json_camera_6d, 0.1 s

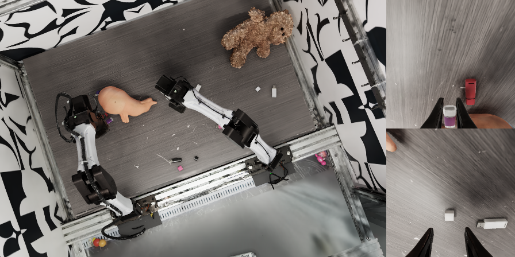R -45 -112 1348, -1 4 100, 51 -86 4, 41. L -381 -13 1351, 2 6 100, -57 -82 6, 17. Camera 1389, 0 -5 -100
{"right": {"position": [-0.045, -0.112, 1.348], "rotation": [-0.859, -0.511, 0.018, 0.511, -0.858, 0.042], "gripper": 0.041}, "left": {"position": [-0.381, -0.013, 1.351], "rotation": [-0.824, 0.566, -0.022, -0.566, -0.822, 0.060], "gripper": 0.017}}

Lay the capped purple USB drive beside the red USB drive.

{"right": {"position": [-0.042, -0.110, 1.351], "rotation": [-0.859, -0.510, 0.033, 0.511, -0.858, 0.047], "gripper": 0.041}, "left": {"position": [-0.381, -0.013, 1.351], "rotation": [-0.824, 0.566, -0.022, -0.566, -0.822, 0.061], "gripper": 0.010}}
